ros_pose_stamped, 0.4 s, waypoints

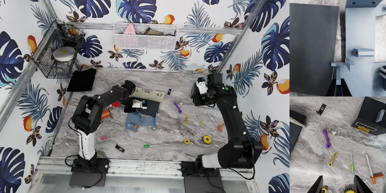R 330 -291 219, 42 8 -91, 18 -98 0, 49. L 338 73 59, 1 -40 -92, -100 9 -5, 6. Camera -144 17 936, 56 0 -83, 3 -100 2
right_pose: {position: {x: 0.3300, y: -0.2907, z: 0.2189}, orientation: {x: -0.972, y: -0.086, z: -0.217, w: 0.021}}
right_gripper: {position: 0.0485}
left_pose: {position: {x: 0.3380, y: 0.0734, z: 0.0590}, orientation: {x: 0.658, y: -0.725, z: 0.155, w: 0.135}}
left_gripper: {position: 0.0061}

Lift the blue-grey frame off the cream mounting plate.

right_pose: {position: {x: 0.3298, y: -0.2906, z: 0.2194}, orientation: {x: -0.972, y: -0.086, z: -0.217, w: 0.021}}
right_gripper: {position: 0.0498}
left_pose: {position: {x: 0.3309, y: 0.0802, z: 0.0644}, orientation: {x: 0.656, y: -0.726, z: 0.140, w: 0.153}}
left_gripper: {position: 0.0179}
